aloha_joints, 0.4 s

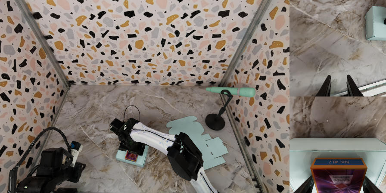R joints 57 125 103 -69 -1 71, 231 44 56, -1 0 -100, -25 -97 0, 77. L joints -1 27 36 -70 10 7, 132 270 127, 49 -19 -85, -22 -97 9, 24. Camera -74 -29 859, 65 2 -76, 2 -100 -1
[-0.019, 0.474, 0.635, -1.218, 0.178, 0.118, 0.26, 0.987, 2.183, 1.799, -1.197, -0.019, 1.233, 0.83]

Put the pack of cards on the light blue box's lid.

[-0.019, 0.474, 0.635, -1.218, 0.178, 0.118, 0.25, 0.963, 1.980, 1.727, -1.264, 0.009, 1.050, 0.84]
